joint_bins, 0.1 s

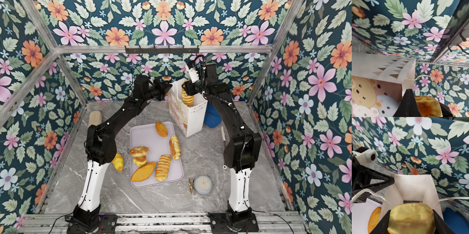R joints 14 118 124 -37 -16 -8, 560 -121 317, 73 46 -50, 52 -85 -2, 52. L joints -22 136 125 3 27 -85, 603 -29 273, 63 -76 -16, 9 -13 99, 0. Camera -124 -52 893, 63 -1 -77, -1 -100 0

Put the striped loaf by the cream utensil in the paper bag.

129 132 128 125 130 127 122 128 128 127 129 128 128 0
